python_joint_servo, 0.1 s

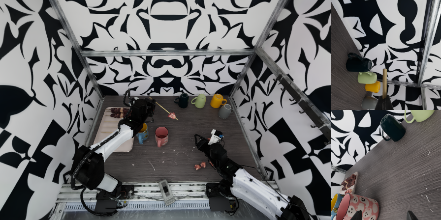R joints 36 39 14 5 17 54, 257 -176 155, 90 30 -32, -1 -72 -70, 52. L joints -28 86 64 9 -7 -86, 439 92 281, 90 -36 -25, 20 -18 96, 3. Camera -128 41 909, 62 -2 -78, -2 -100 1
right.servo_j([0.633, 0.681, 0.240, 0.090, 0.293, 0.936])
right.gripper.move(0.052)
left.servo_j([-0.484, 1.508, 1.116, 0.156, -0.124, -1.499])
left.gripper.move(0.003)

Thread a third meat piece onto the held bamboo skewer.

right.servo_j([0.432, 0.752, 0.235, -0.010, 0.054, 0.750])
left.servo_j([-0.457, 1.508, 1.111, 0.161, -0.120, -1.499])
left.gripper.move(0.000)
